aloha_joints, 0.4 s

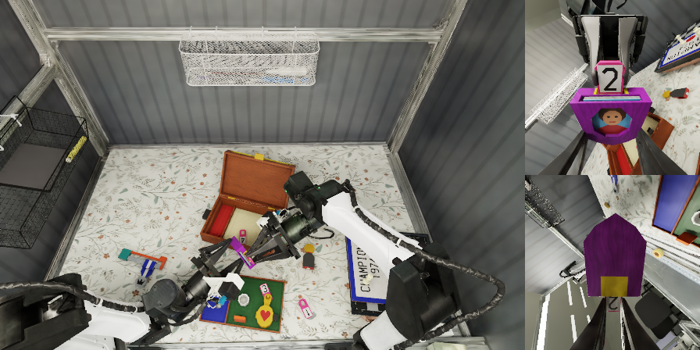R joints 27 89 71 -66 -71 39, 172 -32 239, -42 85 -33, -37 -49 -79, 21. L joints -63 82 10 79 -17 55, 203 17 192, 70 -71 11, -38 -49 -79, 61. Camera -122 -49 882, 63 -1 -77, -2 -100 0
[-1.095, 1.431, 0.169, 1.380, -0.303, 0.951, 0.64, 0.478, 1.557, 1.240, -1.156, -1.231, 0.683, 0.22]

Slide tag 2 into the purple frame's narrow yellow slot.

[-1.096, 1.430, 0.168, 1.388, -0.303, 0.949, 0.21, 0.478, 1.557, 1.240, -1.152, -1.225, 0.683, 0.35]
